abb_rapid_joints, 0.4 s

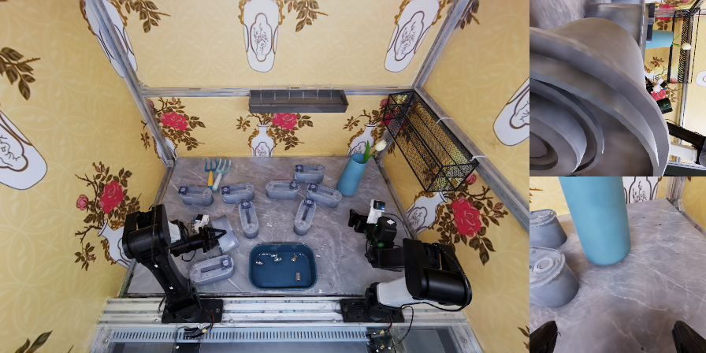R joints -11 83 10 52 -6 5, 337 -351 80, 93 -7 -36, -12 -98 -12, 92. L joints 21 109 32 -15 83 1, 262 227 55, 35 -93 -13, 5 -12 99, 24. Camera -135 48 886, 64 1 -76, 0 -100 -1
T_ROB_R: MoveAbsJ [-10.8,83.1,9.8,51.6,-6.2,5.4], vmax, fine, tool0;
T_ROB_R: g_MoveTo 91.6;
T_ROB_L: MoveAbsJ [20.8,108.8,32.0,-15.0,82.5,1.0], vmax, fine, tool0;
T_ROB_L: g_MoveTo 24.2;

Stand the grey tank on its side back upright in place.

T_ROB_L: MoveAbsJ [20.0,94.0,36.5,-41.1,74.8,-3.2], vmax, fine, tool0;
T_ROB_L: g_MoveTo 0.0;
